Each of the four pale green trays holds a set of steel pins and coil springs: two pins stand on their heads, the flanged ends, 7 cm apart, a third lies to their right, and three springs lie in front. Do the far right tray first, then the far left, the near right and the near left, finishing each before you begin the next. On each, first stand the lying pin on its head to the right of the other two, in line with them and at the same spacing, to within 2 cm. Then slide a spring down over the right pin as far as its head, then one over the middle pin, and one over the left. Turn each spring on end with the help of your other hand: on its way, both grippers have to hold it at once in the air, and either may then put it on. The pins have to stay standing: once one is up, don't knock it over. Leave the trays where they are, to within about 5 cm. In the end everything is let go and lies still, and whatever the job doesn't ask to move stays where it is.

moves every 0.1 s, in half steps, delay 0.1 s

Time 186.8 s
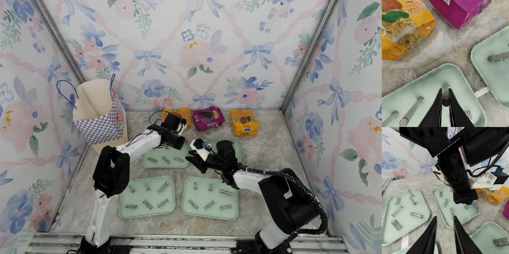C549 R490682365414527543545501589030 L478707399525587542587499451013

L498514501496500501517
L498514501
L498514501
L498512501
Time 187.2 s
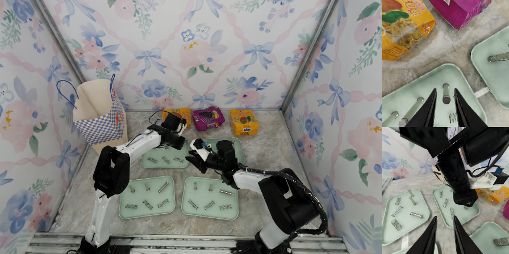C549 R490682365414527543545501589030 L478708399525587542587499451032

L498508501
hold
hold
hold
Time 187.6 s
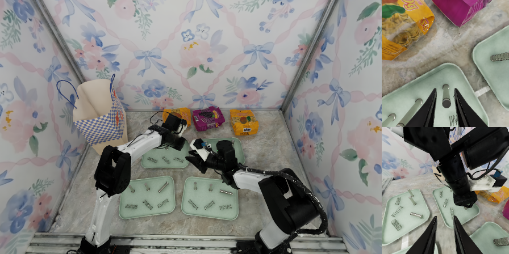C549 R490682365414527543545501589030 L478709399524588541587499451032

hold
hold
hold
hold
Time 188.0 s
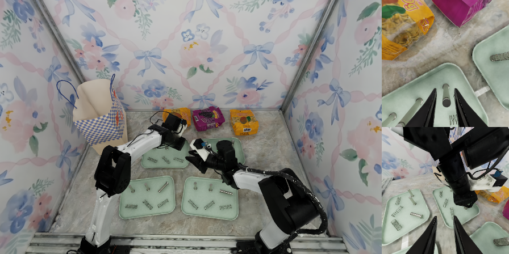C549 R490682365414527543545501589030 L478709399524588541587499451032

hold
R518498518501490502500 L500478500
R536494535501480502500 L500456500
R551492552501470502500 L500440500502506501500
R551500552496462501500 L499434496501512502500
R526514517494466500500 L496440487499528502500
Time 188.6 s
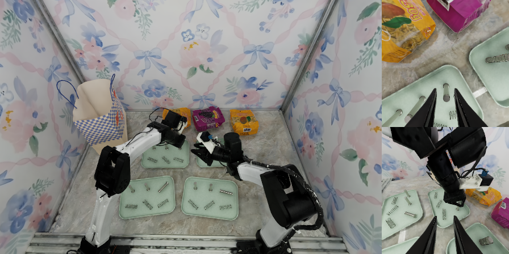C549 R497678374412524540541499591030 L479704400525588542587499450032

R505524488490472501500 L496440478499542502500
R489526472490478501500 L488448468497550503500
R487524477490484501500 L486448460497556503500
R489524484489488499500 L488446452500560500500
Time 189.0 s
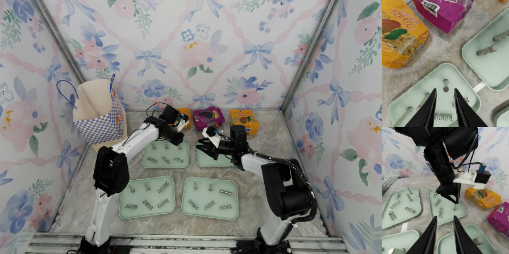C549 R501678376408523533533498594030 L478699398529589535576500435032

R490524488489492499500 L490442447502562499500
R493518492491494498500 L491444442503562497500
R494508495 L488454439501564498500
R495498497 L487468435499564498500
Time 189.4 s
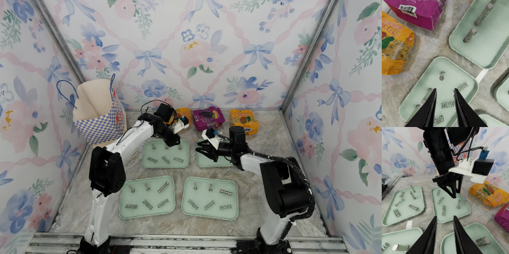C549 R500681375407525528530503595030 L476695392536590525555500417032

R496496501 L484478432498564499500
L483480428498562499500
L484478427499564498500
L487482429499564498500
